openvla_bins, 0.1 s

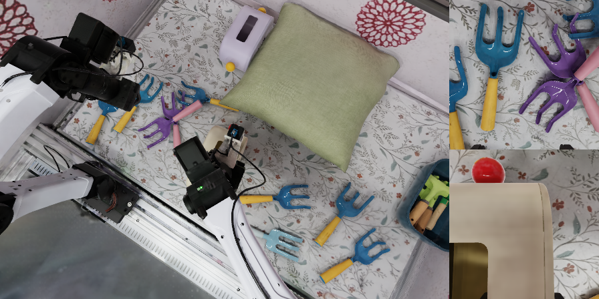R 10 35 644, 24 -21 95, 91 39 -14, 38. L -248 -137 615, 8 -2 100, 92 37 -7, 50. Camera 756, 0 -20 -98

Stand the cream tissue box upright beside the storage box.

126 123 120 131 126 128 0 128 128 128 128 128 128 147
